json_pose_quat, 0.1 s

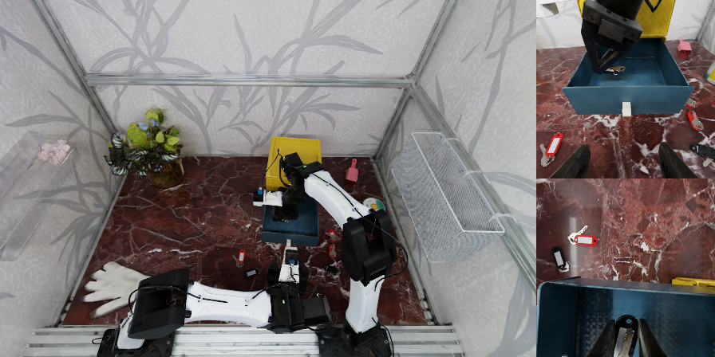R 347 -88 141, -1 43 -90, 100 -3 -2, 23. L 189 -119 146, 93 -7 -35, -8 -100 -1, 65. Camera -108 -49 898, 63 -1 -78, 0 -100 1
{"right": {"position": [0.347, -0.088, 0.141], "rotation": [0.159, -0.700, -0.679, -0.151], "gripper": 0.023}, "left": {"position": [0.189, -0.119, 0.146], "rotation": [0.019, 0.820, -0.037, 0.570], "gripper": 0.065}}

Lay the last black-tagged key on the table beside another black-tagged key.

{"right": {"position": [0.356, -0.115, 0.196], "rotation": [0.185, -0.727, -0.627, -0.212], "gripper": 0.019}, "left": {"gripper": 0.064}}
